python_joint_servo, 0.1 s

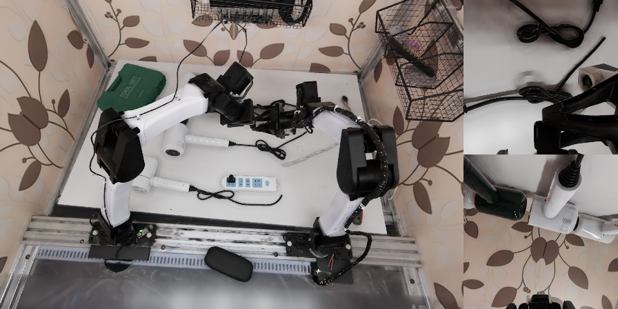R joints 10 103 65 -24 -61 106, 354 -96 140, 8 90 -43, -97 -2 -24, 27. L joints -45 116 105 -49 10 -45, 347 -67 161, 22 -46 -86, -7 -89 46, 37. Camera -131 -35 833, 47 2 -88, 5 -100 1
right.servo_j([0.173, 1.789, 1.141, -0.424, -1.059, 1.858])
right.gripper.move(0.027)
left.servo_j([-0.778, 2.032, 1.832, -0.860, 0.181, -0.794])
left.gripper.move(0.037)

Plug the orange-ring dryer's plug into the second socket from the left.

right.gripper.move(0.016)
left.servo_j([-0.789, 2.045, 1.835, -0.839, 0.171, -0.796])
left.gripper.move(0.038)
